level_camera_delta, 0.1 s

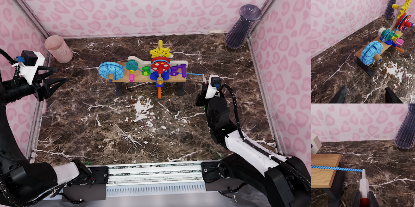R 215 724 351, -3 29 96, 100 3 2, 12. L -327 551 302, 64 46 61, 70 -1 -72, 50. Camera 879, 0 94 34, 100 0 0

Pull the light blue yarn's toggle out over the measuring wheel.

R513513498490500497488 L500500500
